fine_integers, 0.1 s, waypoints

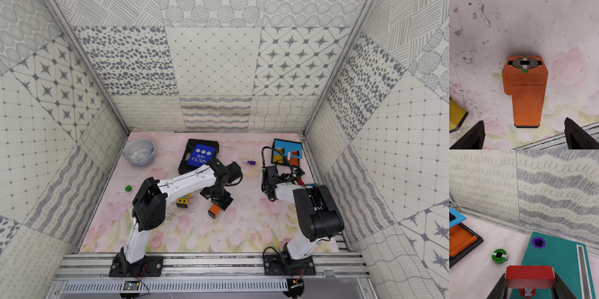R 322 -403 89, 34 -88 -33, -93 -37 2, 45. L 229 -9 85, -6 6 -100, -59 -81 -1, 85. Camera -106 -40 878, 63 -1 -78, -1 -100 1
32167,-40317,8853,17653,-11853,12403,4508,22884,-930,8469,-29487,9543,1244,8469

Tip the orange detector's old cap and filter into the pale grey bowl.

32364,-41055,9564,16986,-11899,12723,3410,22880,-964,8355,-29478,9602,1246,8378
